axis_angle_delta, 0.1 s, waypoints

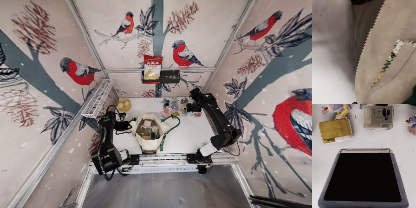R 325 -250 263, 30 -3 -95, -1 -100 3, 57. L 222 281 174, 25 -53 -81, -5 -84 54, 10. Camera -120 59 884, 65 -1 -76, -2 -100 0

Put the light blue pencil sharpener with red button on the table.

right position: 1.4 -3.7 -2.3; rotation: -0.79 0.61 0.01 1.1; gripper: 1.8
left position: 0.0 0.1 -0.1; rotation: -0.35 -0.64 -0.69 0.5; gripper: 0.5
